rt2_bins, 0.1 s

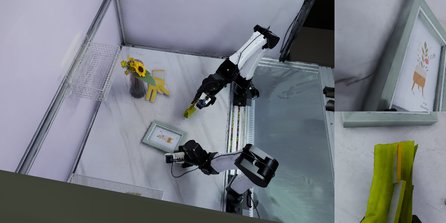R 235 -99 103, 54 26 -80, 82 -39 42, 33. L 294 149 34, 67 -40 -63, 15 -76 63, 0. Camera 232 718 1264, 10 -54 -84, -98 -18 0

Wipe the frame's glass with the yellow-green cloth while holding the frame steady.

0 128 128 128 128 128 128 173 128 128 128 128 128 128 255
